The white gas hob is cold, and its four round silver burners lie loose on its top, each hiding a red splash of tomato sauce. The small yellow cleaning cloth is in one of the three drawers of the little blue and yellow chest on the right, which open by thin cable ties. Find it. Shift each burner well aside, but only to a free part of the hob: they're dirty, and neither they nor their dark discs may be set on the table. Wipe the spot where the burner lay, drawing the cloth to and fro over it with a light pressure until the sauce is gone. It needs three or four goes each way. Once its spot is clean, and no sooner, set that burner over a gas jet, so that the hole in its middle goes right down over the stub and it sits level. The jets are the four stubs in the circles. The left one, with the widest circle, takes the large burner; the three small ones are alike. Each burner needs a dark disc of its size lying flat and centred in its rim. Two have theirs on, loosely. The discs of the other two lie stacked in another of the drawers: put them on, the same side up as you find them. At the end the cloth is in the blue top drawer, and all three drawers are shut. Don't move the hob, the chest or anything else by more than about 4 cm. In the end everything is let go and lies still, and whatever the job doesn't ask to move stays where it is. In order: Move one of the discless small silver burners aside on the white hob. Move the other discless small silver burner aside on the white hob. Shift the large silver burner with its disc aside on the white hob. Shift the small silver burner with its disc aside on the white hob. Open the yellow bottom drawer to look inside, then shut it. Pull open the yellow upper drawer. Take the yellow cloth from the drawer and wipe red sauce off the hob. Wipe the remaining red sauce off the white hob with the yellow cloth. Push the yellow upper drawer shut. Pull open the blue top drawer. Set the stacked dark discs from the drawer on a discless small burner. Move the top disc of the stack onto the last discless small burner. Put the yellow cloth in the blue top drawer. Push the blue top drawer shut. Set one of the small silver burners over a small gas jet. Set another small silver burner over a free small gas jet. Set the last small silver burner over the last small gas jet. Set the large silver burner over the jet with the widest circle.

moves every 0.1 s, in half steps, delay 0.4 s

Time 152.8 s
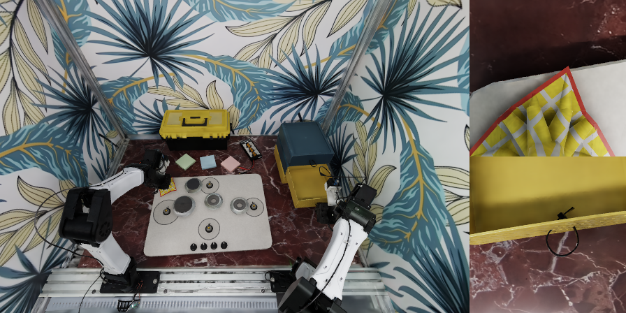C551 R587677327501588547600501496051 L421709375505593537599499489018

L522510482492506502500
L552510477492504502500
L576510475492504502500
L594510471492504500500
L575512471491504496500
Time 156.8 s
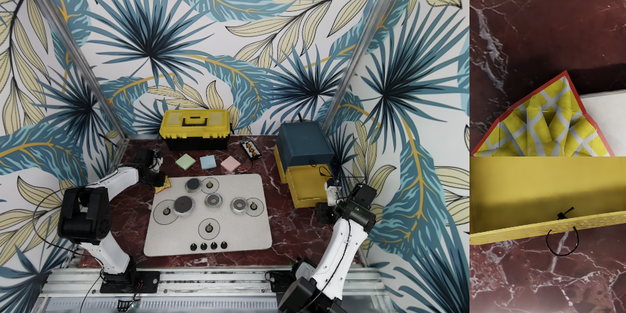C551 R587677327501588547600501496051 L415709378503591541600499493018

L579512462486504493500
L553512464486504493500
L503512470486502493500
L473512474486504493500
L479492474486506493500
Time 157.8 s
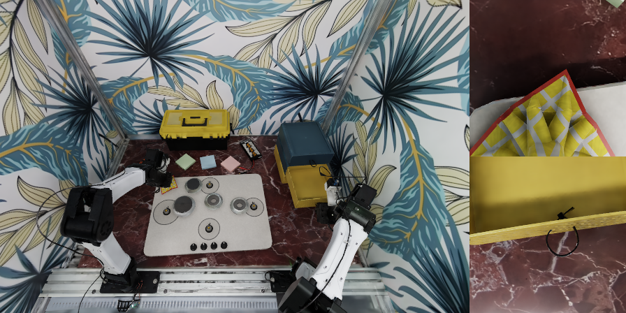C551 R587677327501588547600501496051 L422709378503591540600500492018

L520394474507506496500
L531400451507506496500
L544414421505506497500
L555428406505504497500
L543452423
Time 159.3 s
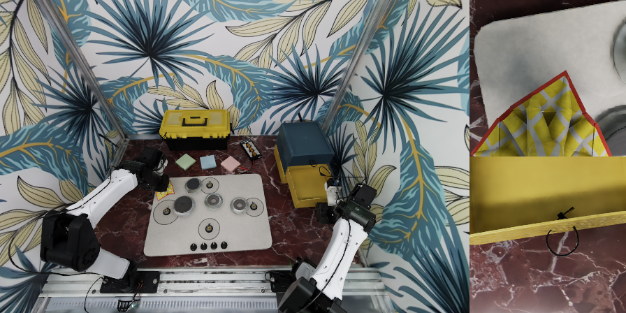C551 R587677327501588547600501496051 L426691362502594534600502490018

L505498503
L503498503
L503498503
L501498504
L501496504
L501498504
L501498504
L501498504
L501498504
L516498496500506500500
L530500488500512500500
L555504474500520500500
L569506464500526500500
L592510448500534500500
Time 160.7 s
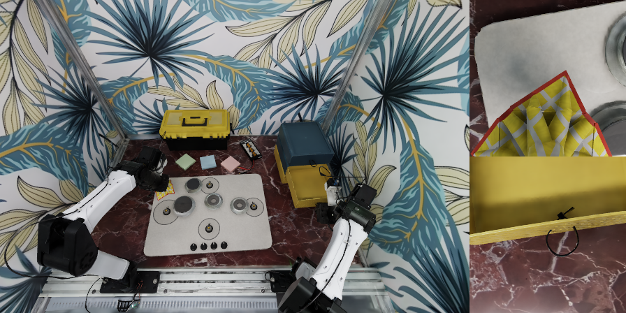C551 R587677327501588547600501496051 L427689361503593536599501490018

L606514437500540500500
L615518432499542502500
L616518434499542502500
L614520437500542500500
L613524441499540502500
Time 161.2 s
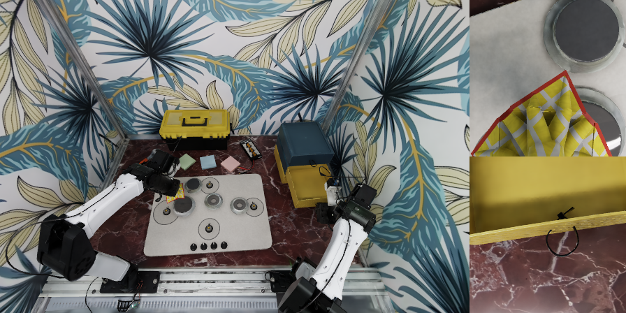C551 R587677327501588547600501496051 L442689355510593535596501471018

L616526445499540502500
L621524448500542502500
L623518449502542501500
L625516449502544500500
L627518448502546501500
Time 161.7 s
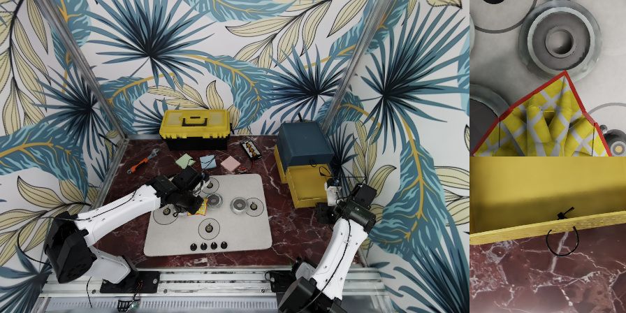C551 R587677327501588547600501496051 L468691340522593529581500441018

L625520447502548501500
L604538456500540502500
L584554463500534502500
L545574481501520504500
L521584495500512502500
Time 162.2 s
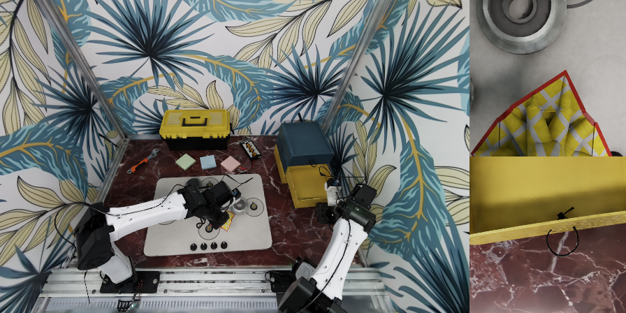C551 R587677327501588547600501496051 L494693328529593522559500419018

L508574500502506501500
L500566500
L500548502
L500534502
L496528501
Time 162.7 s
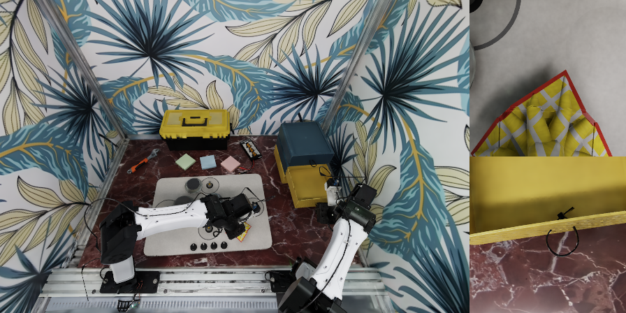C551 R587677327501588547600501496051 L507701322533593517546500411018

L492530500499504504500
L489530499499504506500
L489532497498504507500
L489526499498502507500
L494518499
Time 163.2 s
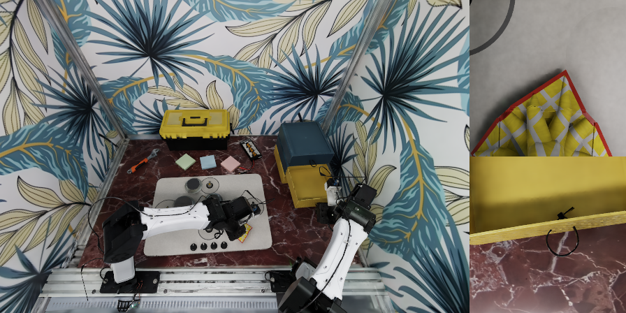C551 R587677327501588547600501496051 L509705323534592518545500411018

L496506501
hold
hold
hold
R508496515521492501500 L498500500500500500535
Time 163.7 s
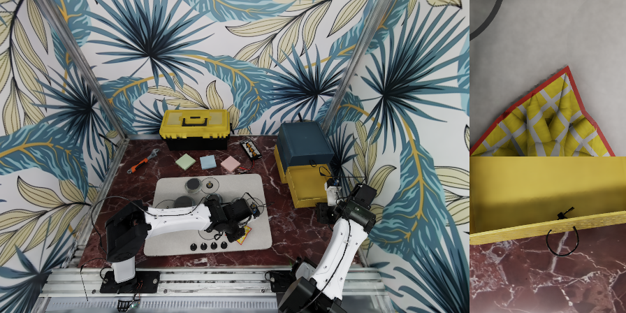C551 R587677327501588547600501496051 L508709322532593516544501410018

R515494529539486501500 L500500500500500500535
R519492543558478500500 L500500500500500500520
R513484554569470497500
R508500558561470495500 L500470500
R504516557550472494500 L500440500
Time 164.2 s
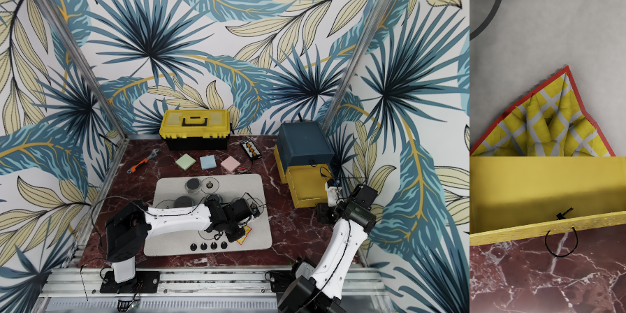C551 R588678327501587549600502496051 L508709322532593516543501410041

R501536547535478491500 L496412499
R501550537525486492500 L496390501
R505528528518490491500 L453390495501482498500
R504500524517492492500 L413398491501464498500
R506478523517494492500 L370420489502446500500
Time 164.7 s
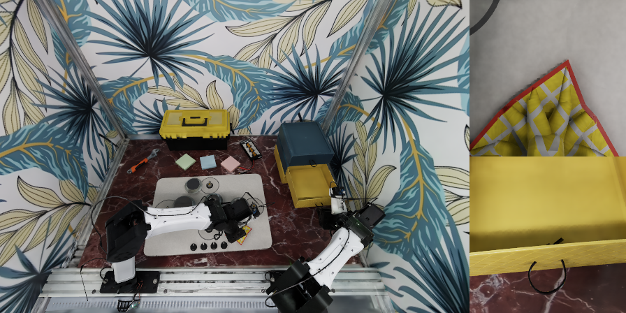C551 R592685332494571570600505504051 L507707322531594516543501410051

R500480516513494495500 L343442491502434501500
R495486512510494498500 L330458497501426504500
R492488510508494500500 L331462498503422503500
R494490508506496501500 L333462500503420503500
R495492503 L330462497503420503500
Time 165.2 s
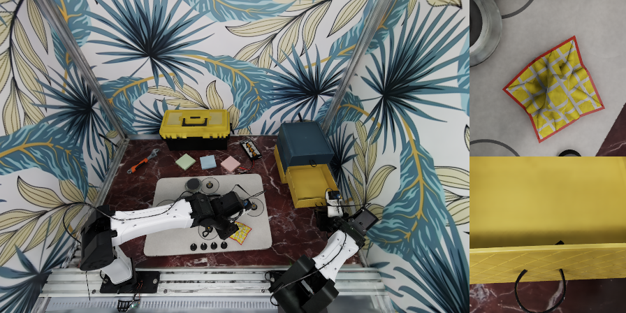C551 R593692335494567574600501507051 L496690320531593520555500416051

R496496501 L328466497503420503500
L325468492503420505500
L322470490502422508500
L322472486502424508500
L319474485500424508500
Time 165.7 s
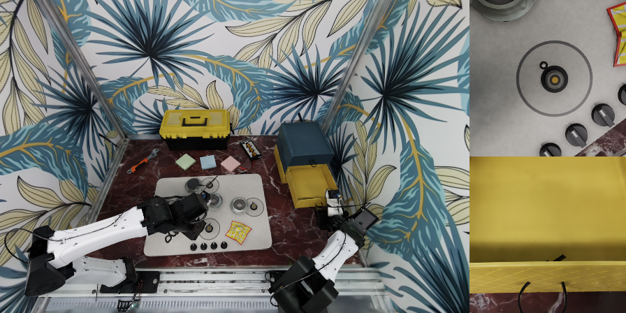C551 R592690336493564576600500510051 L466683318520593531585499448051

L320476479499426511500
L323476476499428511500
L330476470497434511500
L338474468496440509500
L348468467497448505500
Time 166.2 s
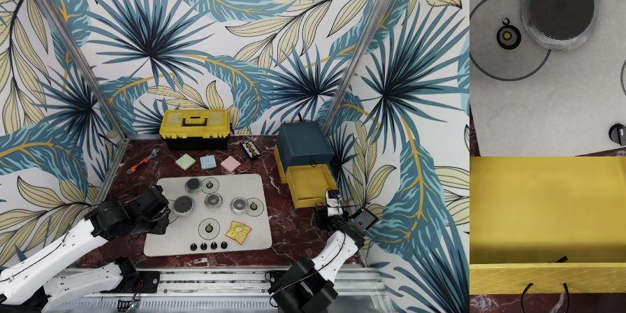C551 R592690336493564577600500510051 L434676318505592539600497494051

L357464473497456503500
L367462479500462502500
L391466492500476502500
L405470501502482501500
L428470508505488505500
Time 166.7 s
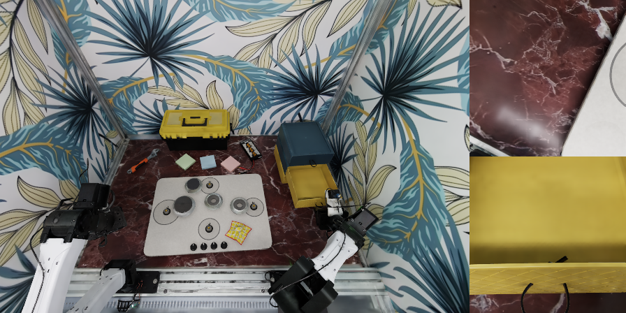C551 R592690336493564577600500509051 L397672314479592534585500552051

L438470507508488506500
L463474507508494506500
L481476507508500506500
L495478505506502507500
L497480503506502507500
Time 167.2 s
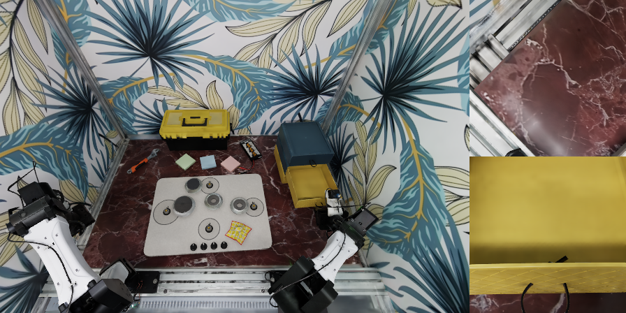C551 R592690336493564577600500509051 L375669310473593523568501573051

L497480503506500507500
L497480503506500507500
L497484503505500505500
L498488500
L500494500
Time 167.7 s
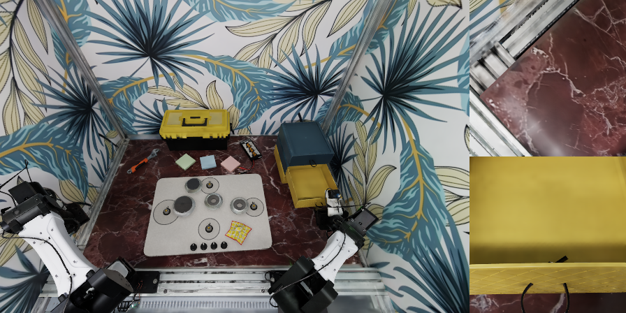C551 R592690336493564577600500509051 L371668311473593524567501574051

hold
hold
hold
R499500515
R499500531
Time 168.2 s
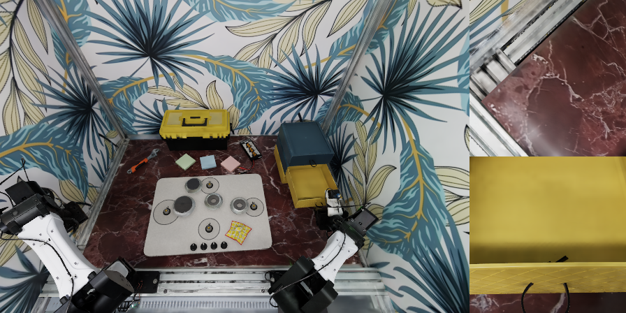C551 R592690336493564577600500509051 L371666311471592526567501574051

R500498549502500500500
R507492560508504498500
R511486586517506496500
R512480606528506495500
R510478623534508496500
R514470631538508497500
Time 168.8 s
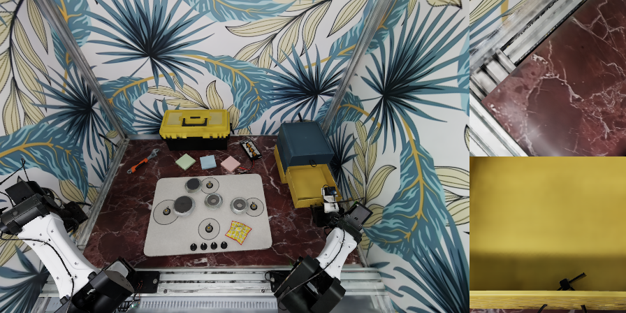C551 R589692340489566575599503512051 L371666311471592526567500574051

R515460636542510496500
R516454638546510495500
R518442630546510493500
R522430622547508490500
R524422599541508490500
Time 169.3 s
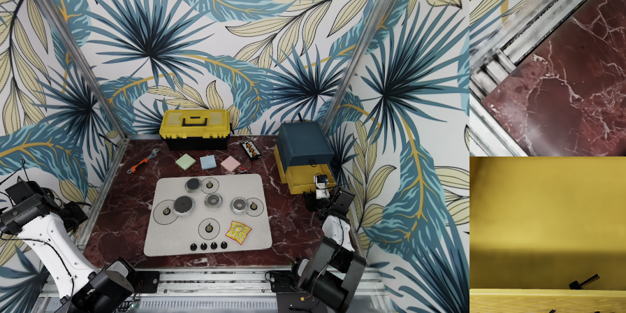C551 R586696358486560579599505513051 L371666311471592526567500574051

R524426579534506489500
R519438561527506491500
R515448554521504493500
R512456542517504494500
R514458534515504494500
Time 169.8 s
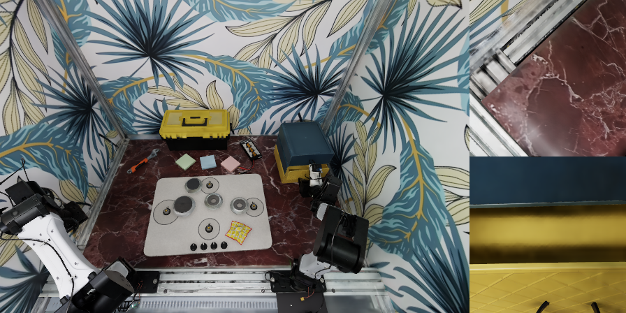C551 R586697376488549586599505512051 L371666311471592526567500574051

R514460525515502494500
R514462523515502494500
R512462524515502494500
R512462524515502494500
R511466520513502495500
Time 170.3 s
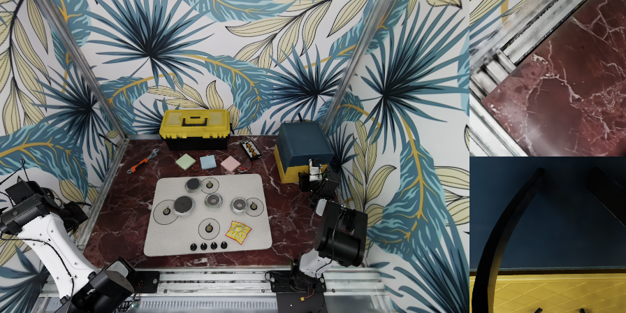C551 R586695381489546588599503511051 L371666311471592526567500574051

R508476515509502496500
R507480511507500496500
R507482511507500496500
R504484507507500496500
R503490503
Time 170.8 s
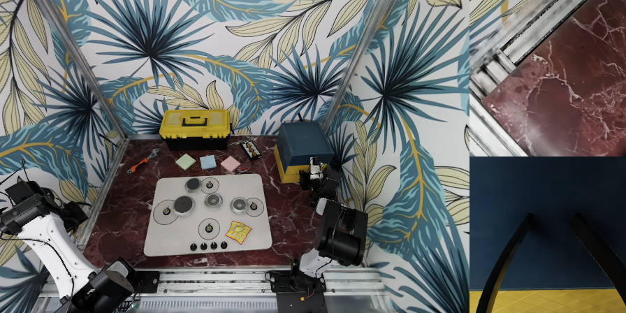C551 R587692382490543590599502510051 L371666311471592526567500574051

hold
hold
R500504498
R500504498
R500504498
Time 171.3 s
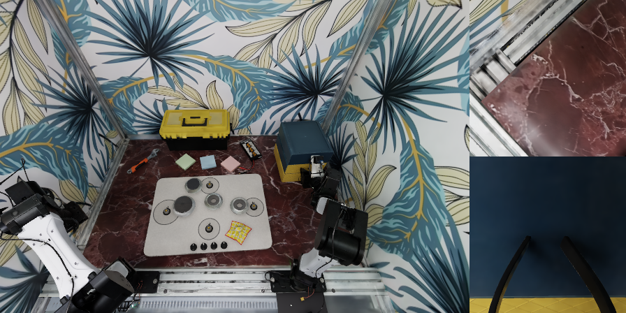C551 R588690384491540591599500510051 L371666311471592526567500574051

R500504498
R500504498
R500504498
R500504498
R500504498
R503502468
R506498441
R504494415
R500494399
R490476418474494504500
R482462436454492505500
R479452458444494506500
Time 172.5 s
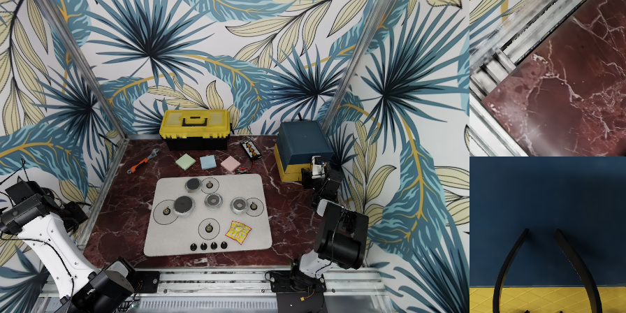C551 R589688380493538592600499509051 L371666311471592526567500574051

R480460462438496507500
R476504454434498510500
R473532451437498511500
R476556454448500513500
R480562460460500512500
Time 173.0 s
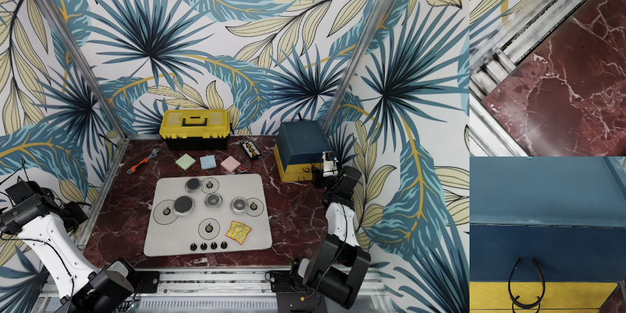C551 R592668373496543590599493508051 L371666311471592526567500574051

R481556465470498512500
R486540475479498507500
R487530481485498506500
R488524484487498505500
R488520486491498504500
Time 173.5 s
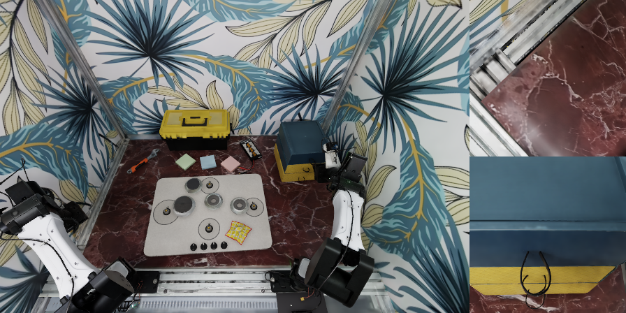C551 R591665370495561579600497508051 L371666311471592526567500574051

R491514490493498504500
R495508495
R497506497
hold
hold
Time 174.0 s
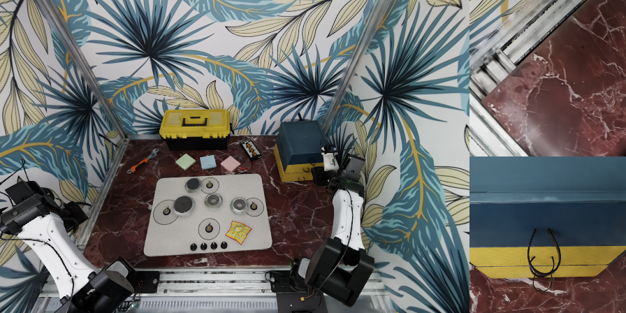C551 R590668368494566575600500509051 L371666311471592526567500574051

hold
R498506519
R497512538
R497514554
R501506564506502499500
R507488560510504498500
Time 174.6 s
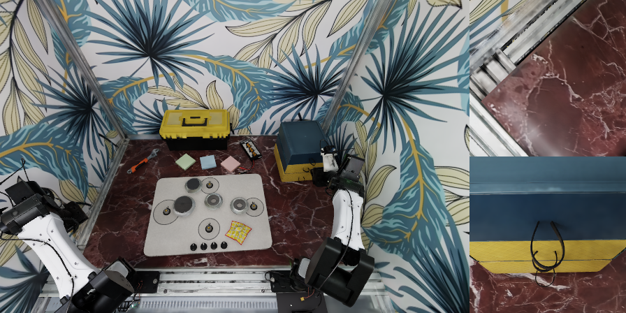C551 R589669367493567574600500509051 L371666311471592526567500574051

R509480553512506497500
R510476547510506498500
R509476545510506498500
R509480535508506498500
R510482522508506498500
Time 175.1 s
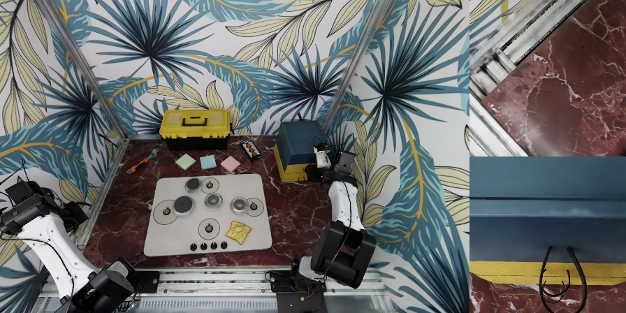C551 R587675375489570571599502513051 L371666311471592526567500574051

R509484512506506499500
R509482510506506499500
R509484510506506499500
R509484510506506499500
R506484509506504499500
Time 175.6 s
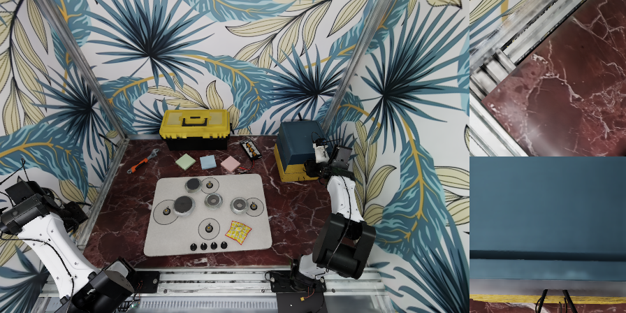C551 R587675380490568572599501512051 L371666311471592526567500574051

R504488507
R501492504
hold
hold
hold
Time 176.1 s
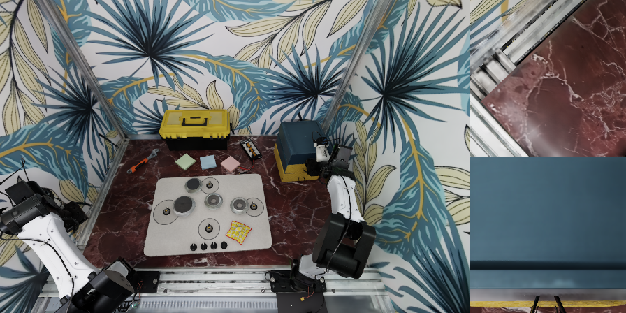C551 R588673381492567574599500510051 L371666311471592526567500574051

R500500500500500500494
R500500500500500500494
R500500500500500500488
R500500500500500500488
R500500500500500500488
R500500500500500500488
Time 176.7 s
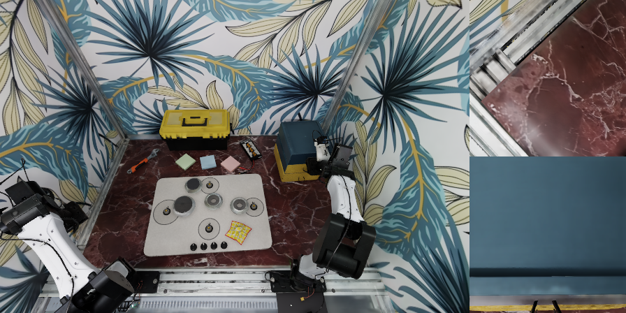C551 R588673382493567574600500510048 L371666311471592526567500574051

R500500500500500500488
R500500500500500500488
R500500500500500500488
R500500500500500500494
R500500500500500500494
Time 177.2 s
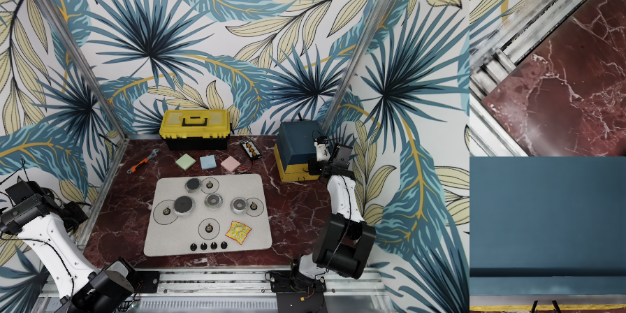C551 R588673382493567574600500510027 L371666311471592526567500574051

R500500500500500500494
R500500500500500500504
hold
hold
R501500485
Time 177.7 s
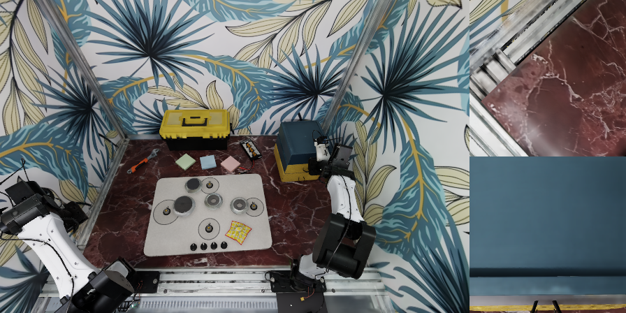C551 R588673382493567574600500510026 L371666311471592526567500574051

R503500472
R506500441
R505502410
R505502387
R506502383
R507502385
R507502385
R507502385
R505502387
R503502413
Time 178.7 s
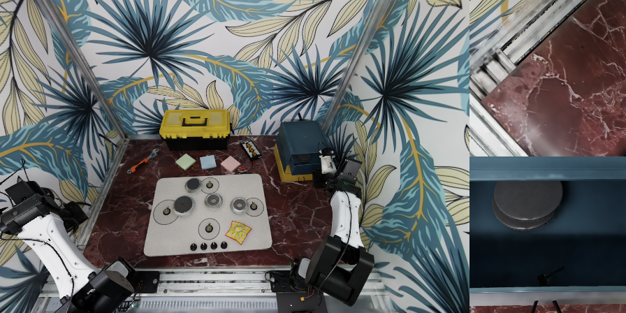C551 R589673365493567574600500509026 L371666311471592526567500574051

R500500440
R499500461
R498500467
R496500476
R494500485
